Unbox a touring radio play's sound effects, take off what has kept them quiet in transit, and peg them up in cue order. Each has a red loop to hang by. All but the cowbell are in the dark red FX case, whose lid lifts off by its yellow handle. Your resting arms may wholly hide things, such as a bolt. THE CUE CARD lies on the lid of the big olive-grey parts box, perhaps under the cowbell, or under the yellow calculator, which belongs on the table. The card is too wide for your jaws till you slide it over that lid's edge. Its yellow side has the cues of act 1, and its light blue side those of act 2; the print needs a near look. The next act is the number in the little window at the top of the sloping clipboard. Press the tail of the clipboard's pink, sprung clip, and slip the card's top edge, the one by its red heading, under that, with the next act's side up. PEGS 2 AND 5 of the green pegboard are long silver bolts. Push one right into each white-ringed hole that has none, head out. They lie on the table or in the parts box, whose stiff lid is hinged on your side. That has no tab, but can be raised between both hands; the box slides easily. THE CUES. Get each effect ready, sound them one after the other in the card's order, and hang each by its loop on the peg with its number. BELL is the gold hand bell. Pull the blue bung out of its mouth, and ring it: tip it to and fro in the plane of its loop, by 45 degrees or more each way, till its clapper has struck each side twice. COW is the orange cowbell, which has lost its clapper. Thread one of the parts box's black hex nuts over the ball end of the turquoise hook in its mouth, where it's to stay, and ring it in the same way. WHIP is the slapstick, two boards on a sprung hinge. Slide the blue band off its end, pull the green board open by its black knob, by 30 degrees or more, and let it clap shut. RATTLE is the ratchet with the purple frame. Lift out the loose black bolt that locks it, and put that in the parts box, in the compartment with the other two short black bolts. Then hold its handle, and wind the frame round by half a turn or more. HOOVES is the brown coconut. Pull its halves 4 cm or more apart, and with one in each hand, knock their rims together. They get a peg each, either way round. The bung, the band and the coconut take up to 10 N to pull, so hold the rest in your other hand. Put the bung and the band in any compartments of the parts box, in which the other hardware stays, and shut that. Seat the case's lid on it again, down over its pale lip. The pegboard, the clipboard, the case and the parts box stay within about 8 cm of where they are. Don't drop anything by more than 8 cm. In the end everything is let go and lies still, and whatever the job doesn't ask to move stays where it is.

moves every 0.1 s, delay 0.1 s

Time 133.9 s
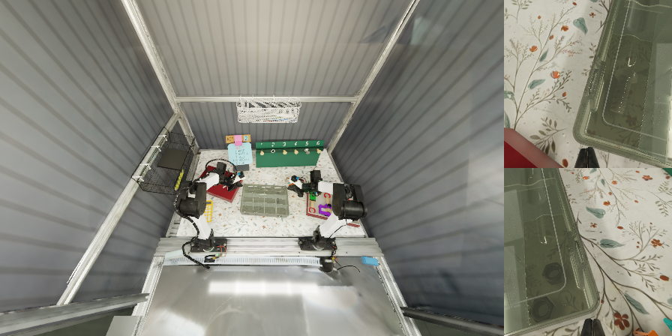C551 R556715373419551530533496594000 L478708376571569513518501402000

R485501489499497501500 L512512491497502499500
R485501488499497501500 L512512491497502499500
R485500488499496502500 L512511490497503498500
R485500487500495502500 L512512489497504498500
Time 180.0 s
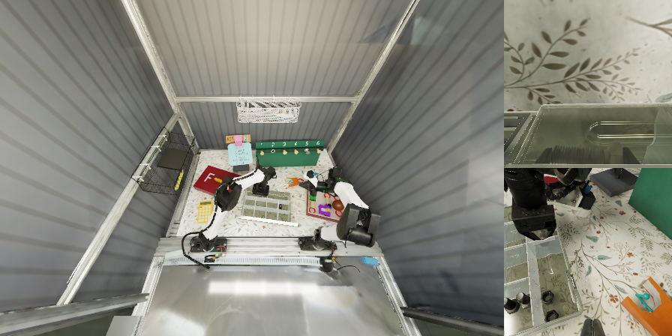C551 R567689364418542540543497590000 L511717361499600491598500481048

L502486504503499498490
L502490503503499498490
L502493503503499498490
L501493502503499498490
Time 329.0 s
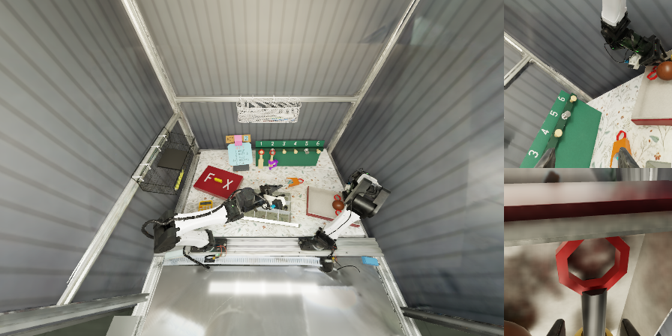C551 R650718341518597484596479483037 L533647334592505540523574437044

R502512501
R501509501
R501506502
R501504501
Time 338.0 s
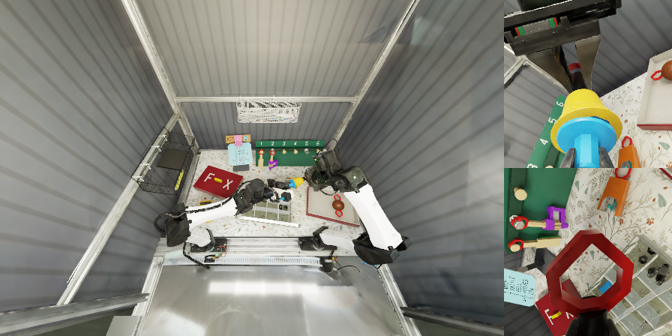C551 R560647352492580559545556430017 L542645341593511536516576437016

R512508498498507500490 L497500493503496494490
R512512495496513506490 L497500493505490488490
R512515492495516511490 L496499495507486484490
R509514493495517513490 L497497498504492490490
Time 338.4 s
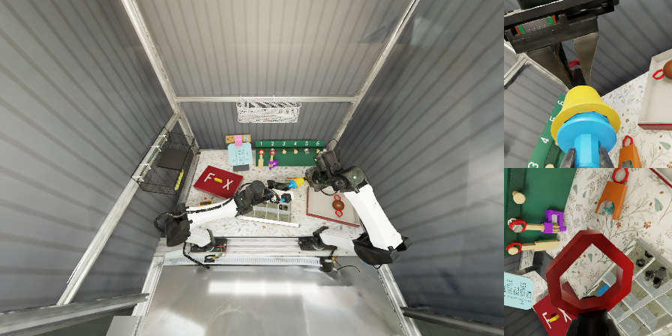C551 R561648351493582557539555426017 L542647339590504542524577441016

R507512494496517514490 L498497502500499498490
R504506501498509506490 L496494503501498497490
R502501506501501497490 L495493500502496494490
R501497509503494491490 L495494500500500499490
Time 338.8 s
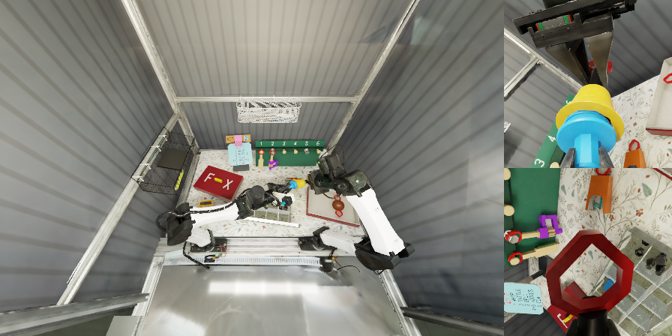C551 R562649349491583555526556421017 L543646339589501545528577443016

R502494510504491486490 L495495501498505504490
R511495509505496485490 L495495499498506504490
R520498509505503485490 L495493496499504502490
R529498506505509486490 L494490494500502498490
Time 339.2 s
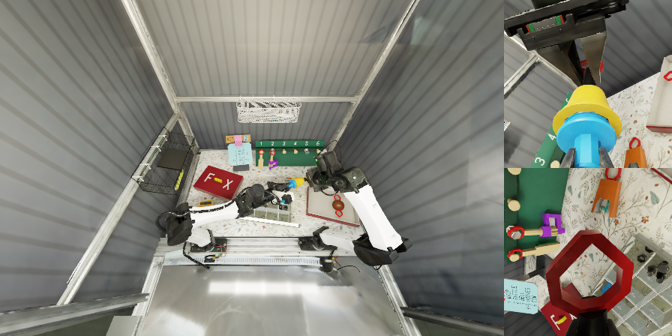C551 R562648352493582557535555424017 L542647341590503544527577442016

R532498506505511487490 L493487494501501497490
R530497505505512488490 L492487494501500496490
R526498504504510490490 L492489495501500497490
R524497503504509491490 L492491496
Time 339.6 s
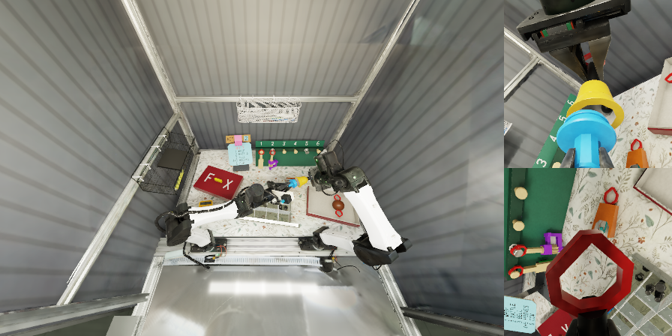C551 R568648353505580560536554424017 L542644340590500544528577443016

R522497503504509492490 L492494496
R522497502504509492490 L493495496
R522497502504508492490 L492496496
R522497502503509492490 L492496497500500499490
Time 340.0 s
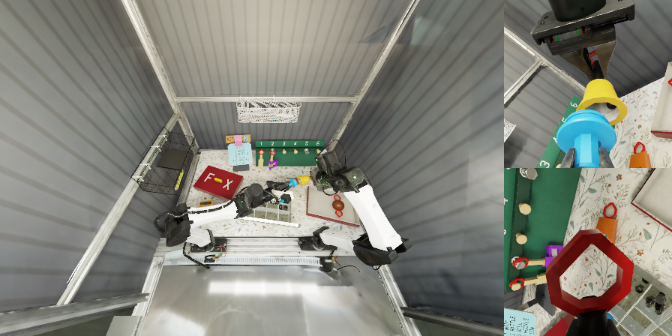C551 R571648354511578561535554424017 L542643340590499544529577443016

R521498501503508492490 L492496497
R518498501503507493490 L493498497
R515499501502506494490 L494499496
R513499500502505495490 L494499496
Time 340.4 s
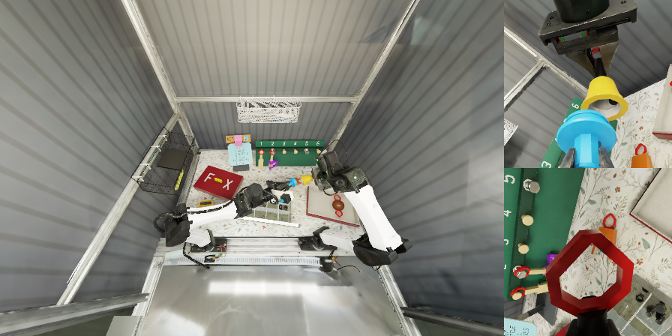C551 R573647355516577562535554424017 L541642340590498544530577443016

R512500500502505496490 L493500497
R512500500501505496490 L494501497
R511500500501504496490 L497505498
R510500500501504497490 L500509500
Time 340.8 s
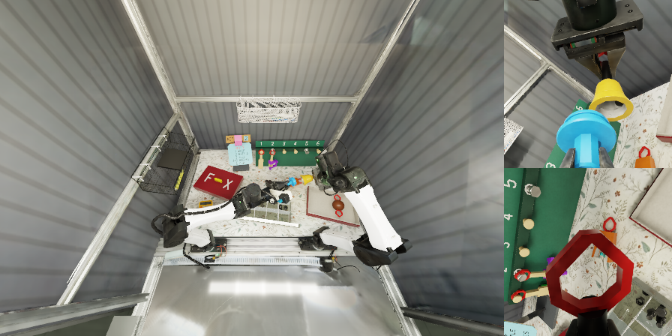C551 R575647355518576562534554423017 L540639339590495544532577444016

R507501499501503498490 L501510500498500503490
R504502499 L501509500
R501502500 L501507500
L501505500
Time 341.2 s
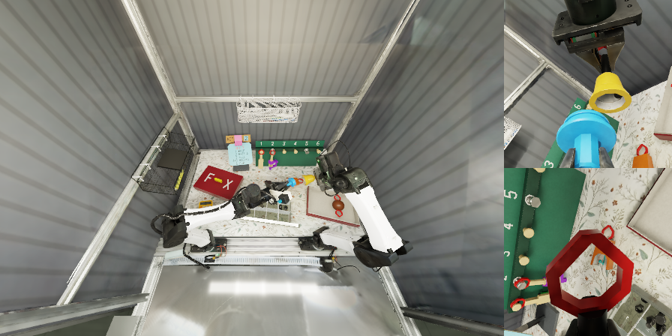C551 R577647355521575562533554423017 L539641339590497544530576443016

L501503500
L501502500
hold
hold
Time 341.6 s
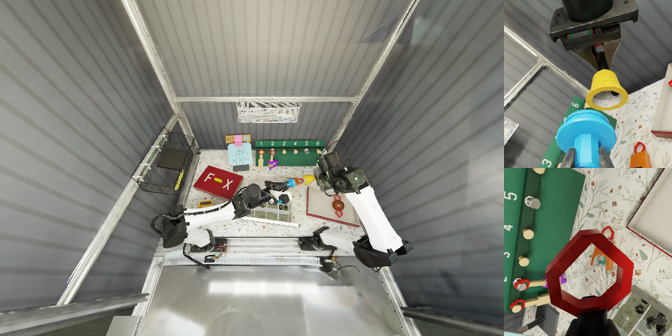C551 R577647355522575562533554423017 L540642339590498544530576443016

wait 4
R496503514503497494490 L496508502496500505490
R493505527506495488490 L491517503492500510490
R490507539509492482490 L486524505487500514490
R488504546511490479490 L481523505485500516490
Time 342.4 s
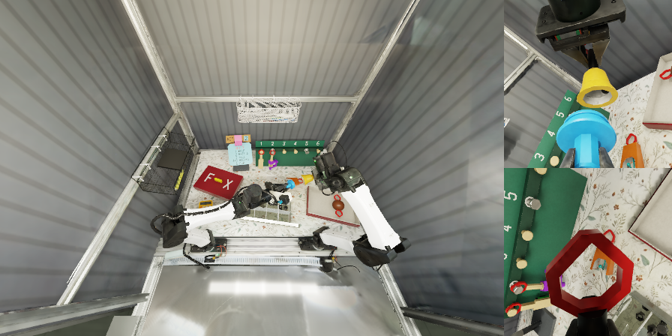C551 R576651360526573564540552425017 L538648339589510544523575438016

R492497536511493484490 L484512504489500511490
R492494536513492483490 L485511502488501511490
R491494538514492481490 L485513501487502513490
R489498541514490478490 L482517503484502515490
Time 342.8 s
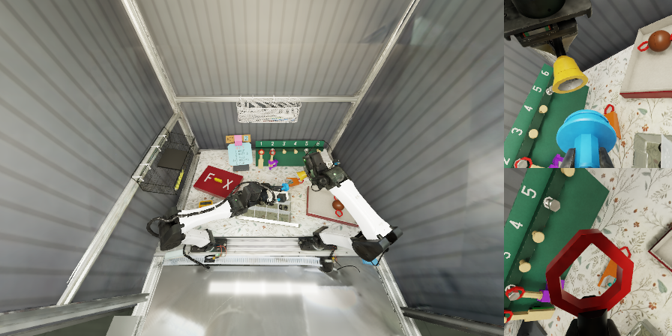C551 R573655371532562572555550433016 L533656341585529543513568428016

R487498543515490477490 L480518503483502516490
R487496540516489477490 L480522500482502517490
R486492537517489477490 L480526499481503518490
R486490533517489477490 L481531499481503519490
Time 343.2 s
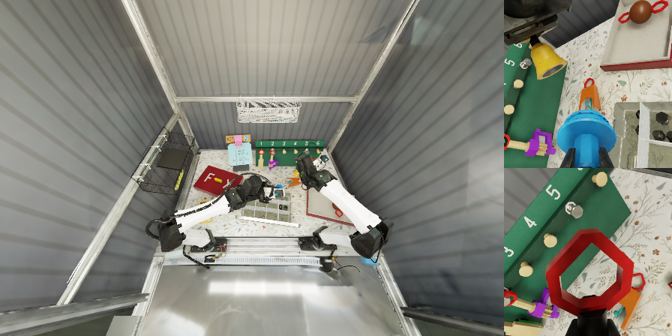C551 R571660380535550579570542442016 L528661343580546539505559420016

R486488531518490478490 L481535499480503521490
R486488526517490479490 L480537498479503521490
R485487523517491480490 L480535497480503521490
R485486519517491480490 L479533497480503520490
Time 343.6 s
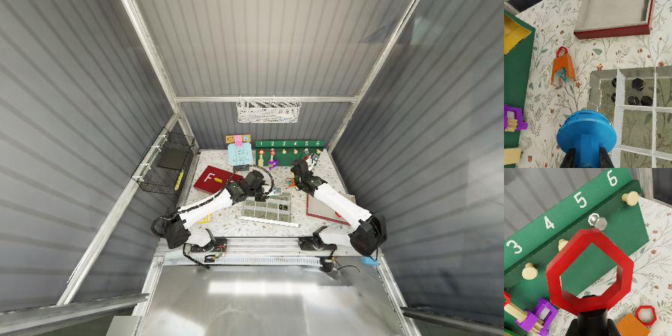C551 R569665388536533587584529455016 L522670345568567529496543410016

R484485517517491481490 L478533496480504520490
R485485513517490481490 L477532496480504520490
R485483511517491483490 L478531495480504519490
R487481508515492488490 L483522493484504515490
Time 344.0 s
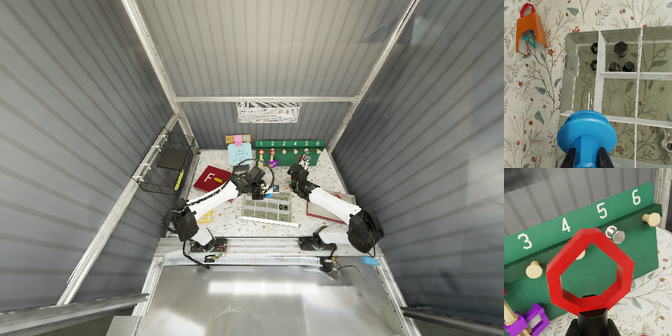C551 R567668392532517593593514465016 L516680347554583517491526404016

R487480507514493490490 L484519491485504512490
R487481505513493492490 L485515491487504511490
R487485504511492492490 L487514493488504510490
R487487503510492493490 L489512494488503509490
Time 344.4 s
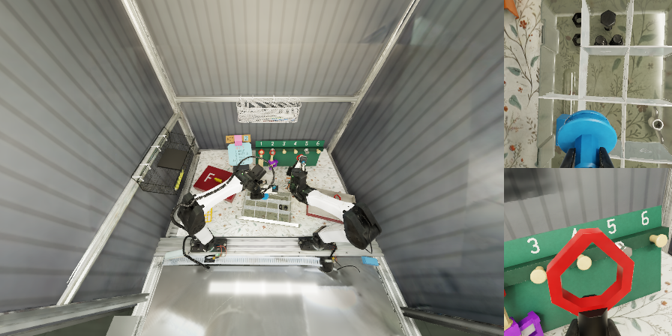C551 R566667394530506595595505470016 L512685346543590507488513402016

R488486502509493495490 L490509493490503506490
R488486502508493496490 L491508493491503505490
R488488502508493496490 L491507493491503505490
R488490502507493495490 L492508494490503506490
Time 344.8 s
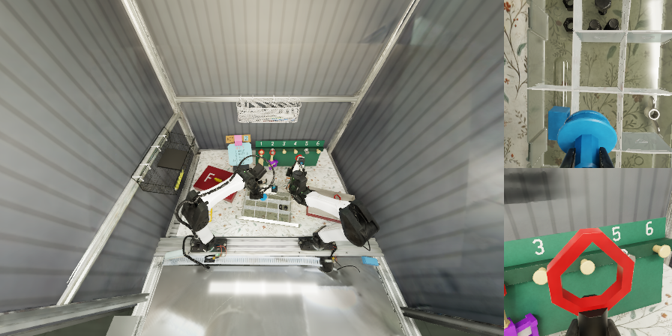C551 R565667395527499596596499473016 L510688347537593502487507401016

R488492502507493495490 L492509495490502506490
R488490502507493496490 L492507494491502505490
R490488501511494520490 L493505492492502504490
R491487501515494544490 L494502492493502502490
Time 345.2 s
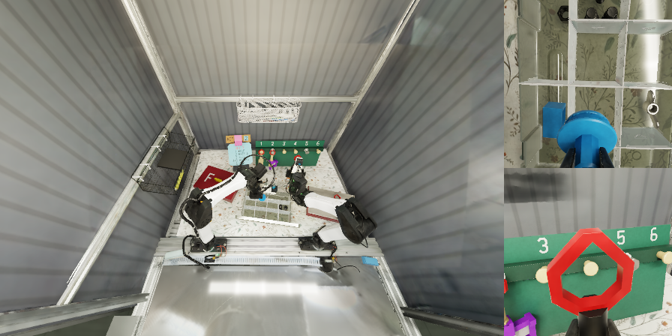C551 R564668395524496597597496475016 L509690347533594498486503401016

R492488500518494564490 L496501493494502501490
R492489500520493574490 L496501494494502501490
R492490500521493579490 L496501494494502501490
R492490500521493581490 L497501494495502501490
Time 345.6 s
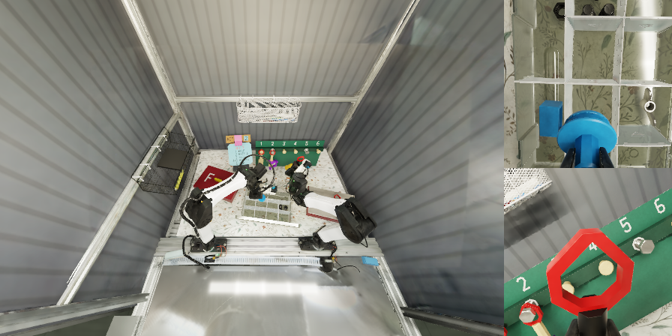C551 R561666396527496596580556480016 L508690347532595495486500401016

R492491500516494560490 L498501495496502501490
R492492501511494538490 L499500496
R492492501508495520490
R492492501506495511490
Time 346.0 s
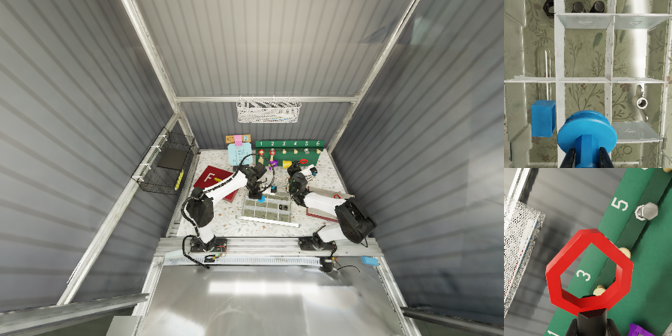C551 R560664396528498596546588488016 L508690345531595491484496401016

R492492501504495507490
R492493500503496504490
R493494500503496502490
R495494500502497501490
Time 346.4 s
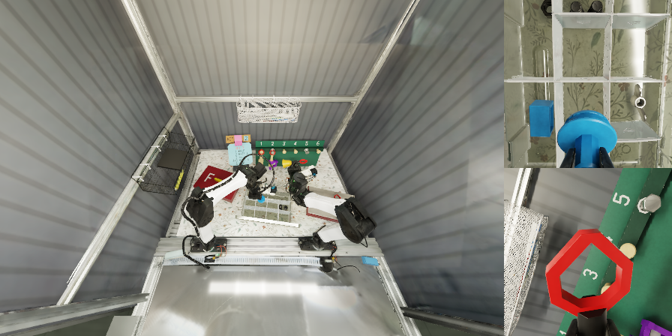C551 R559663396526497597541591492016 L508690345531595491484496401016

R497495500
R498497500
R500498500
R500498500
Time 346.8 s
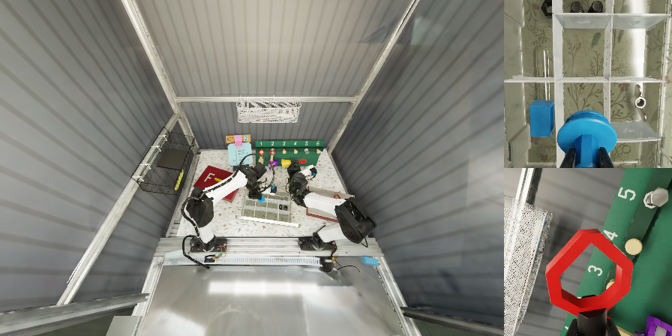C551 R558663396524497597541591493016 L508690345531595491484496401016

R501498500
R501498500
R501498500
R501498500
R501498500
R501498500
R501498500
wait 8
R500499500496502477490
R500500500492503455490
R500500500488504437490
R500500500486504429490
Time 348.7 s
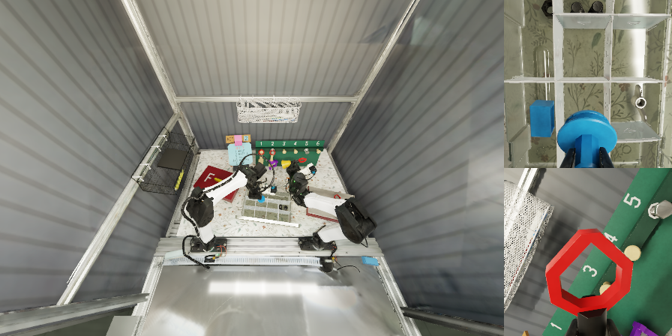C551 R558663396523495597561579489016 L508690345531595491484496401016

R500499500486504424490
R500500500485504422490
R500499500485504421490
R500500500485504420490
